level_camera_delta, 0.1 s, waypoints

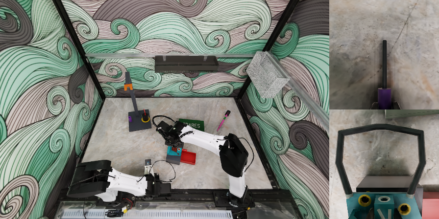R 59 790 400, 7 95 32, 98 0 -22, 18. L -85 865 237, -7 79 61, 99 -1 12, 16. Camera 879, 0 77 64, 100 0 0

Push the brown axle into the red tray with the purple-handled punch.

R501513500500501499487 L499500499500500501488
